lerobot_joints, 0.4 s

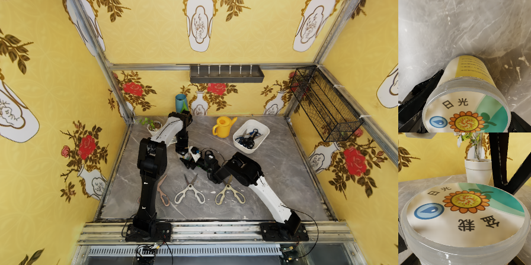R joints 46 150 77 71 -12 0, 405 160 32, 53 85 -4, 85 -53 -1, 71. L joints -19 127 113 -76 0 -112, 413 169 92, -1 0 -100, 100 6 -1, 80. Camera -126 69 888, 63 1 -77, 0 -100 -1
{"right_j1.pos": 45.5, "right_j2.pos": 150.2, "right_j3.pos": 76.8, "right_j4.pos": 71.3, "right_j5.pos": -11.9, "right_j6.pos": 0.3, "right_grip.pos": 82, "left_j1.pos": -19.4, "left_j2.pos": 127.5, "left_j3.pos": 113.0, "left_j4.pos": -75.6, "left_j5.pos": 0.3, "left_j6.pos": -111.9, "left_grip.pos": 92}

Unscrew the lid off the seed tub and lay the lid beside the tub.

{"right_j1.pos": 45.5, "right_j2.pos": 150.1, "right_j3.pos": 76.9, "right_j4.pos": 71.7, "right_j5.pos": -11.9, "right_j6.pos": 0.4, "right_grip.pos": 35, "left_j1.pos": -19.5, "left_j2.pos": 127.7, "left_j3.pos": 117.5, "left_j4.pos": -80.5, "left_j5.pos": 0.0, "left_j6.pos": -113.5, "left_grip.pos": 44}
